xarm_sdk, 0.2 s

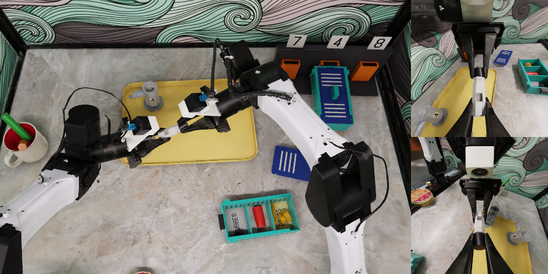R 366 45 197, -25 86 -45, 91 37 18, 19. L 352 94 175, 37 -88 -30, -93 -33 -18, 20. Camera 3 2 901, 43 -1 -90, 0 -100 0
right.set_servo_cartesian([365.6, 45.4, 197.4, 157.8, -61.2, 131.5])
right.set_gripper_position(172)
left.set_servo_cartesian([352.1, 93.9, 174.8, -150.0, -69.4, -98.6])
left.set_gripper_position(180)

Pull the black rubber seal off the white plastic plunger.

right.set_servo_cartesian([365.5, 45.2, 200.5, 156.4, -60.6, 132.7])
right.set_gripper_position(0)
left.set_servo_cartesian([351.9, 93.1, 177.7, -147.0, -69.7, -101.6])
left.set_gripper_position(281)
